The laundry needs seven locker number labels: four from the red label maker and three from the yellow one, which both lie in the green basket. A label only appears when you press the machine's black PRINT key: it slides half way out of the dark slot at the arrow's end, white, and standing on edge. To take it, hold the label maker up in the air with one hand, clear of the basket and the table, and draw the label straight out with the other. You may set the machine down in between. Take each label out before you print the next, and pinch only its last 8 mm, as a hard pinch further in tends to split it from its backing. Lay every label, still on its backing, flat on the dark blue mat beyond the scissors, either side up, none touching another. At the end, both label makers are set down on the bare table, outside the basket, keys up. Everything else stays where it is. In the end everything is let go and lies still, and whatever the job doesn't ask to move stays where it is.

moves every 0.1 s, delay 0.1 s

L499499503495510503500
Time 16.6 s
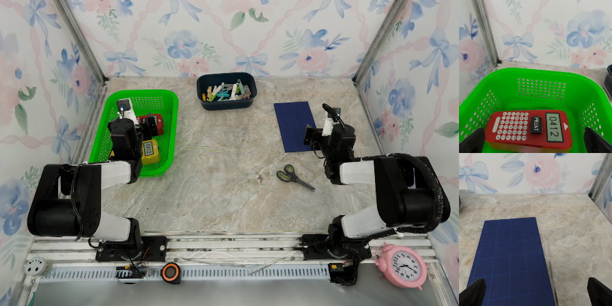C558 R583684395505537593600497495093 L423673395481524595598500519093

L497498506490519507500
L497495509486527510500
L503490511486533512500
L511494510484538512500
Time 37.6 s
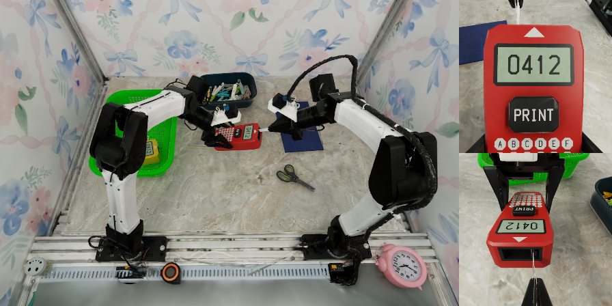C558 R532668378421560512516500599000 L504681379578560485482498402071

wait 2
R502499499
R503498499
R507496497
R511493496
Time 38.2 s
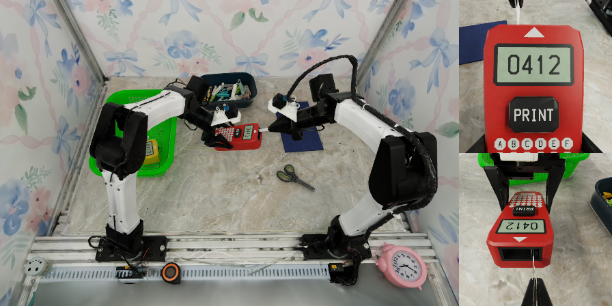C558 R532668378421560512515500599000 L504681379578560485482499402071

R517489494
R524486494 L499502500
R532483494 L497503501
R537481495 L496504503
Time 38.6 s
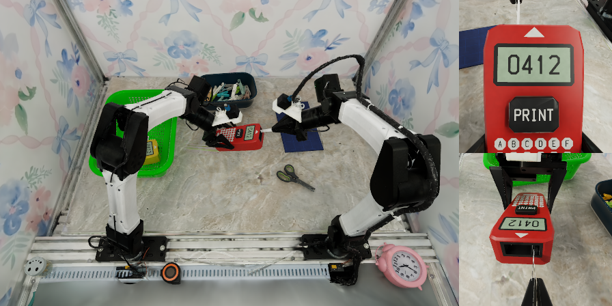C558 R536666377420559512514500599000 L505680378579559484481499402071

R539492510504502497500 L496504502
R536505524507501497500 L497504501
R533520543511501497500 L500503499
R531533558514501496500 L501503498
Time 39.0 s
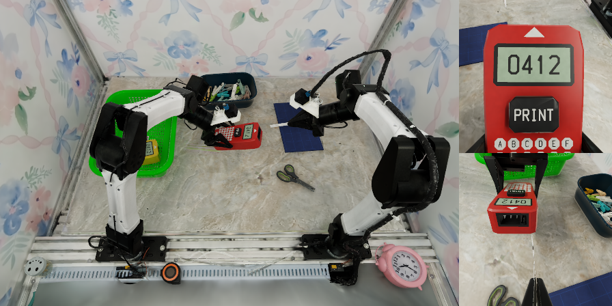C558 R548664381422560518518494598000 L504680379579560485482499402071

R531537567517502496500 L501502498
R531534573521503495500 L501502498
R533531577524504495500 L500502498
R534531579524504494500 L500502499
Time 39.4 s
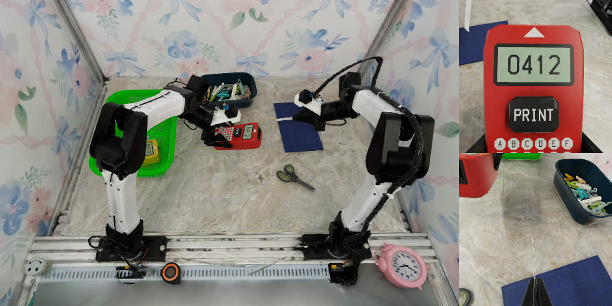C558 R557677399424559527520481596000 L504681379578560485482499402071

R535533579524505494500 L500502499
R536533580524505494500 L500502499
R535533576524505494500
R535533575524506494500
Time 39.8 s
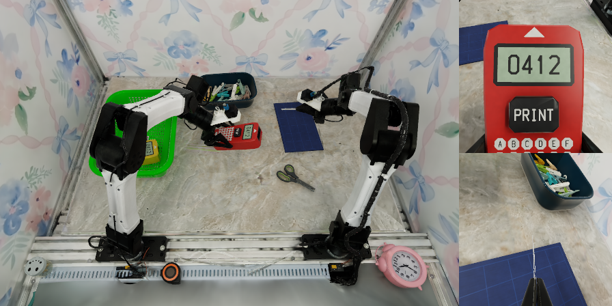C558 R566690423428554543523459589000 L504681379578560485482499402071

R527535556518505495500
R520537539512504496500
R514528523507503497500
R511519516505503497500
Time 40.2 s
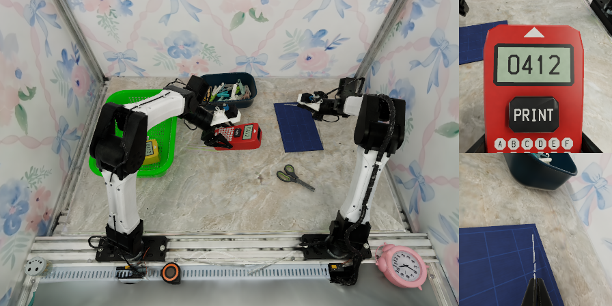C558 R571702434430550551523448582000 L504681379578560485482499402071

R511510513504503498500
R510507511503503498500
R510508509501503498500
R510510507499503499500
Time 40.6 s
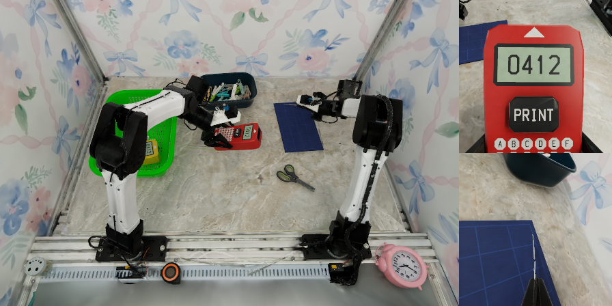C558 R571701436430548553523445580000 L504681379578560485482499402071

R509510506499503499500
R509510506499503499500
R508510505499502499500
R506507504
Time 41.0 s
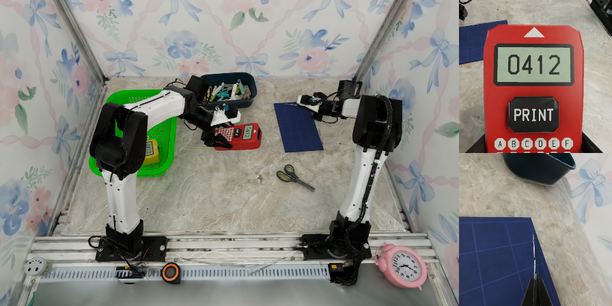C558 R572703437431548554523445580000 L504681379578560485482499402071

R504503503
hold
hold
hold
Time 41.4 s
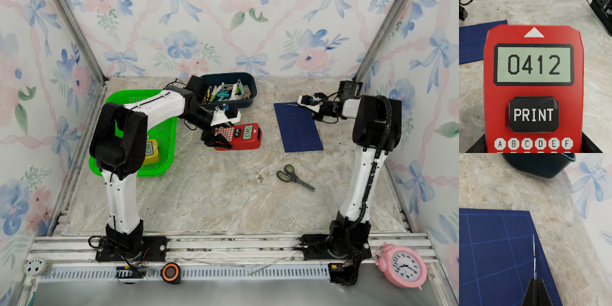C558 R573704438432549554524445580000 L504681379578560485482499402071

hold
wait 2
R499500499499500500516
R500500499499500500516
R500500500500500500512
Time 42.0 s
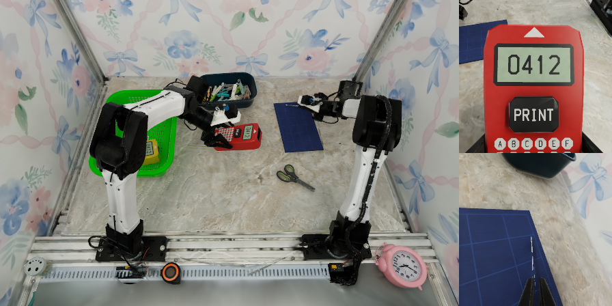C558 R574704438432549554524445580010 L504681379578560485482498402071

hold
hold
hold
R501490499500500500506
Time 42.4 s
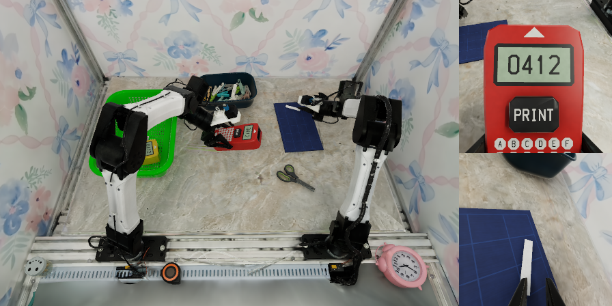C558 R574704438432549554524445580016 L504681379578560485482498402071

R502480498500500500506
R503471497500500500508
R505461497501500500505
R489449482497499499513
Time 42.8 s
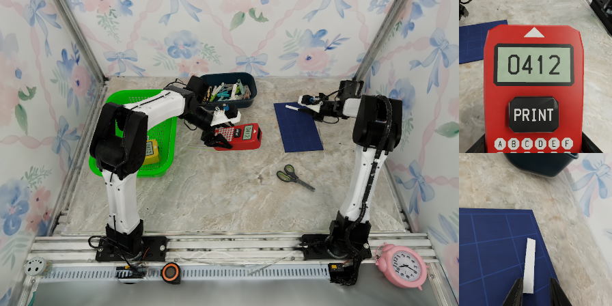C558 R574703436432551552524448582026 L504681379578560485482499402071

R473439467493499498511
R460437453488498498516
R451444444483497498511
R449456440478498499516
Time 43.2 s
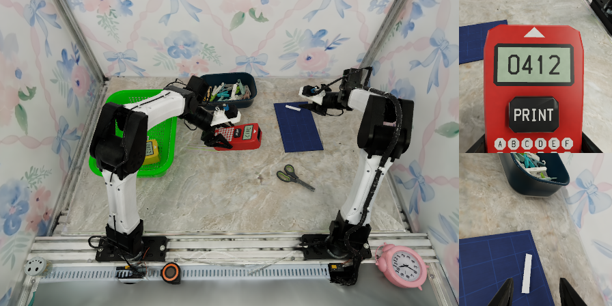C558 R568686429432555550522450584044 L504681379578560485482499402071

R453466436475500499511
R457470434473501499515
R458468434473501498510
R458464434474501498516
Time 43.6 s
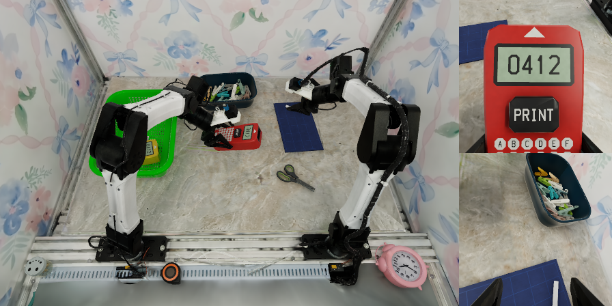C558 R550672411432565533517469594066 L504681379578560485482499402071

R458459436476501498511
R458458440477501498516
R458460443477502498511
R456479457482503498507
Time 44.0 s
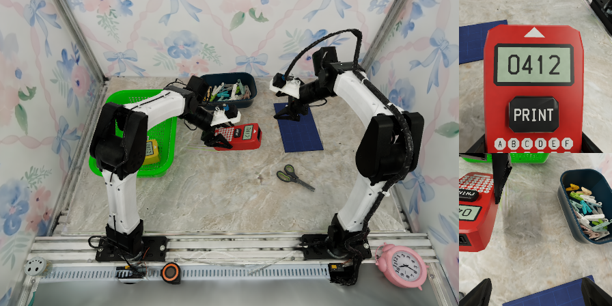C558 R535660395433572517513488598087 L504681379578560485482499402071

R455497469486503498500
R453514484491504498500
R451523497495505499500
R454530506497505500500
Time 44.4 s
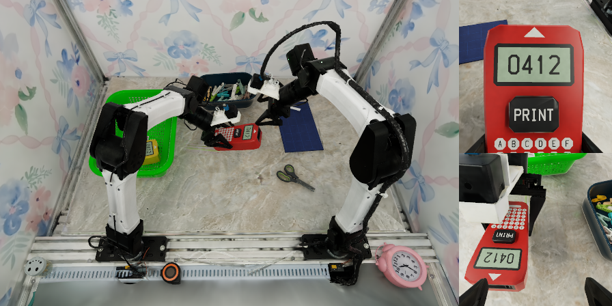C558 R519660388434575510512497599088 L504681379578560485482499402071

R458535510497505500500
R471529510499505500500
R481521508500504500500
R496526504500503498500 L500497499
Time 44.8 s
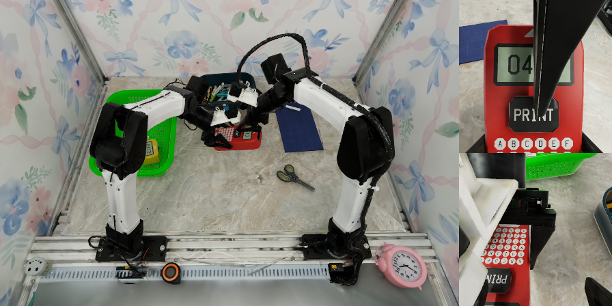C558 R509670389435576509513500599088 L504681379578560485482499402071

R506536501500502496500 L500495499
R512543498498502494500 L500493499
R517545496498502491500 L502487500
R515536496498501491500 L503482501501500497490
